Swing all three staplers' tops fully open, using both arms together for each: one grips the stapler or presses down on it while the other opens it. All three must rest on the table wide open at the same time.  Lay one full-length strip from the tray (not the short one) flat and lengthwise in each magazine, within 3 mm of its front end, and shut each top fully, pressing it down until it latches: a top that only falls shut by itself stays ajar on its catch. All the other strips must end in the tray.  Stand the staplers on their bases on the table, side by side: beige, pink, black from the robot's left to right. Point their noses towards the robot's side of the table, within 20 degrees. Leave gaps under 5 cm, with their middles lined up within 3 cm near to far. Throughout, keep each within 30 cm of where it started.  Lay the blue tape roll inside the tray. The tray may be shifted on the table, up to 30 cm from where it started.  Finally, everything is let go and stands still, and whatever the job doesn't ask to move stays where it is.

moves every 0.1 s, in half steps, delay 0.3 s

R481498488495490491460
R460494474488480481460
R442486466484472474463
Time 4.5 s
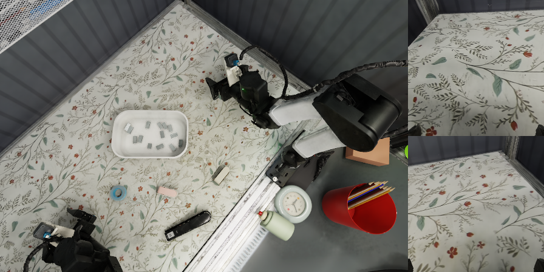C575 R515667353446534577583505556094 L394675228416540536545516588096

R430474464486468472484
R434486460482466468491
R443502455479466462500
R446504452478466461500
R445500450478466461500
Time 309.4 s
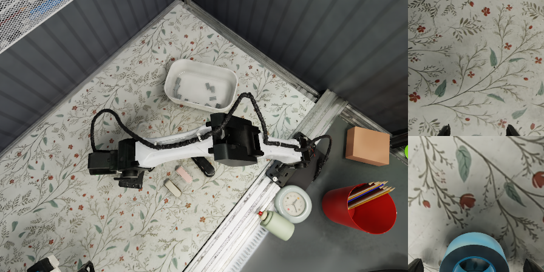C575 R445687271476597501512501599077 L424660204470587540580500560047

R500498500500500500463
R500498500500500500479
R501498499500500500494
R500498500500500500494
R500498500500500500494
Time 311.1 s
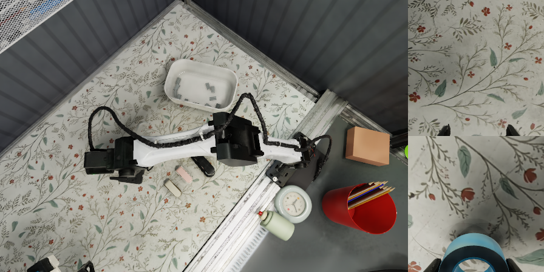C575 R445680271477597502512501599047 L424660204470587540580500560047

R520418501
R517438501
R511446501
R504446499500500508500
R500446497498500510500
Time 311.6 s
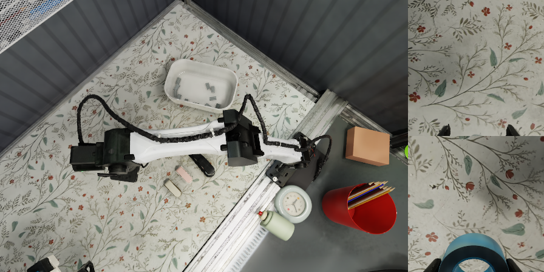C575 R447669272479598502512501599047 L424660204470587540580500560047

R499448499499500511500
R497460500500500508500
R497482500
hold
R501514499
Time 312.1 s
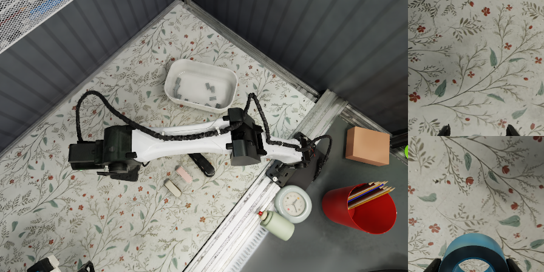C575 R448662272476597501512501599047 L424660204470587540580500560047

R501516499
R500516500
R500514500
R500514500
R500514500
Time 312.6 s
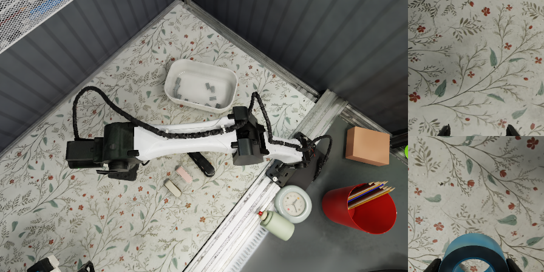C575 R448660272475597501512502599047 L424660204470587540580500560047

R500514500
R500514500
R500514500
R500514500
R500512500
R500508500
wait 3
R514502528500512500500
R528502552500522500500
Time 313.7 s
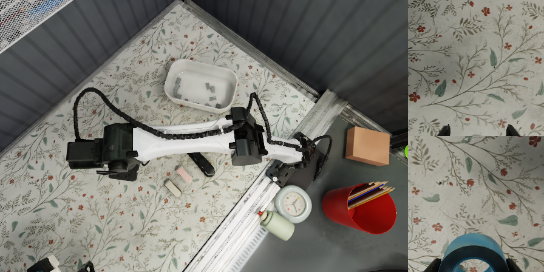C575 R448661272476597501512501599047 L424660204470587540580500560047

R540492574500530503500
R532454589501536513500
R523430598500538521500
R521430592502536523500
R529448587502536517500
R534460585502536514500
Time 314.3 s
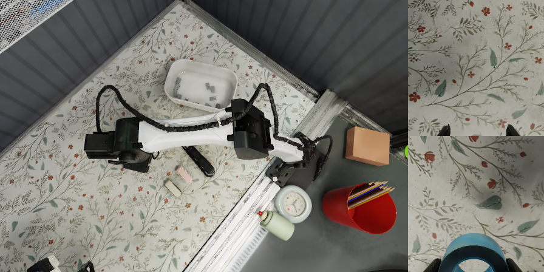C575 R456669283484599505527500596047 L424660204470587540580500560047

R534462585502536511500
R534460588502536511500
R535456590504536513500
R538458587504536513500
R541458587504536513500
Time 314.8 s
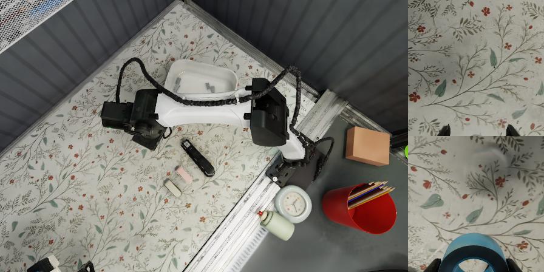C575 R464667299484598509548500588047 L424660204470587540580500560047

R538458587504536513500
R539460586505534512500
R541462587504534510500
R544462587505534509500
R544462587505534509500
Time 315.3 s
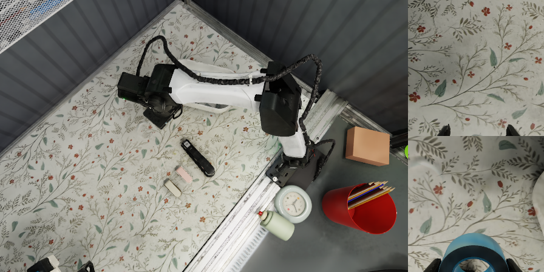C575 R472667315485598513566500575047 L424660204470587540580500560047

R545464586505536509500
R547464585505536509500
R547464585505534509500
R548464583507534507500
R547466585507534507500
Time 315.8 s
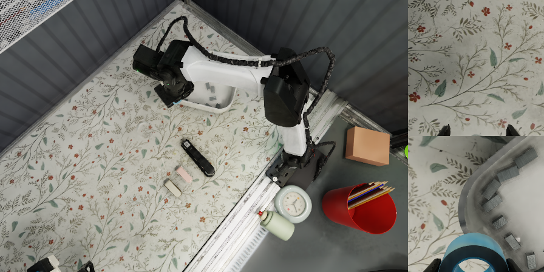C575 R480666330488598516580500560047 L424660204470587540580500560047

R544466579507532507500
R536480570507528507500
R529494562505526506500
R516518545505518506500
R507544529506510503500
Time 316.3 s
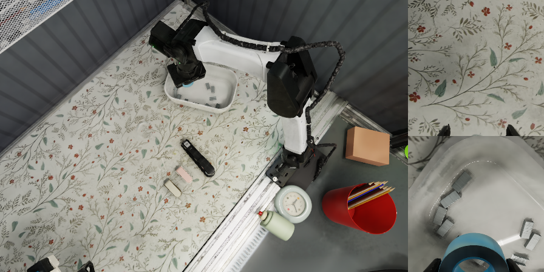C575 R490666347492598519592500540047 L424660204470587540580500560047

R503564516504506502500
R498564513
R495546515506504503500
R492532518507502505500
R493526517507502505500
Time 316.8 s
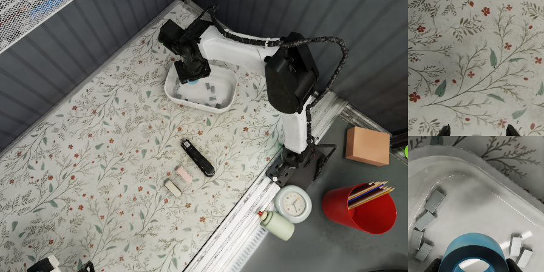C575 R493674350493598520594500534047 L424660204470587540580500560047

R496524514506502503500
R499524511
R499520511
R499518511
R501516510
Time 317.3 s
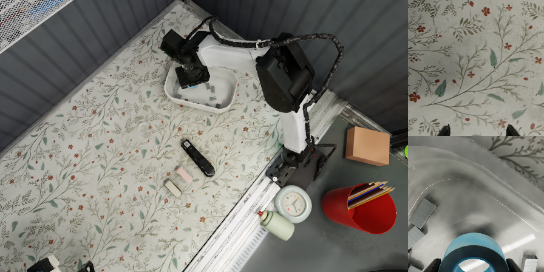C575 R492682351492597521594501534047 L424660204470587540580500560047

R502514509
R502512509
R504510510
R502506509
R505504509
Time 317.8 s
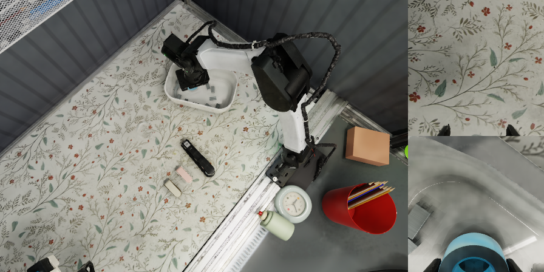C575 R491685351491597521594501534047 L424660204470587540580500560047

R505500509
R505500509
R507500507
R507500507
R505500506
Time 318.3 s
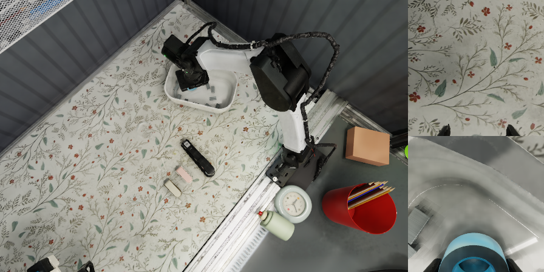C575 R491686351491597522594502534047 L424660204470587540580500560047

R505500506
R504500504
hold
hold
hold
hold
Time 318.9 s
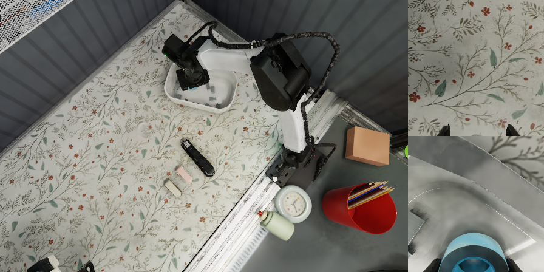C575 R492686352491597522594501533047 L424660204470587540580500560047

R499500499499500501514
R500500500500500500514
R499500499500500500510
hold
hold
hold
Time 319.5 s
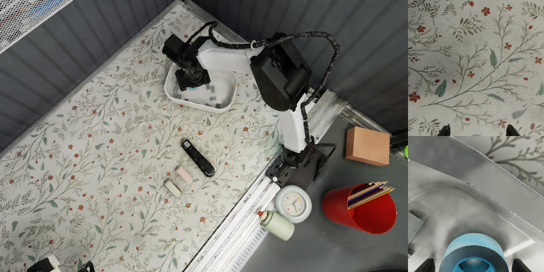C575 R492686352491597522594501533059 L424660204470587540580500560047

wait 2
R500476500
R500452500
R501416499
R496382501
R505360490505500506500
R518348475508500506500
R540352448511500506500
R549358435515500508500
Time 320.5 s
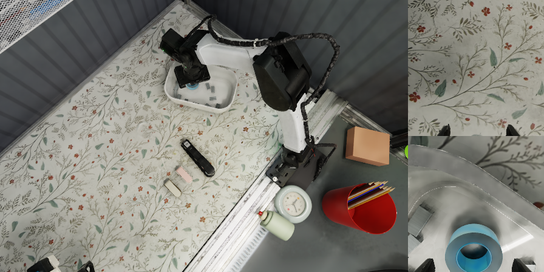C575 R492680352493597521595500533059 L424660204470587540580500560047

R554374419518500508500
R560392414517500504500
R550418433514502504500
R541438453510502502500
R528464475506502500500
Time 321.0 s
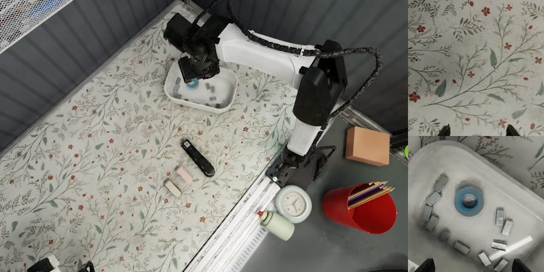C575 R499654341487595530594502533059 L424660204470587540580500560047

R519478485
R512484489
R509484492
R508482490
R506482492
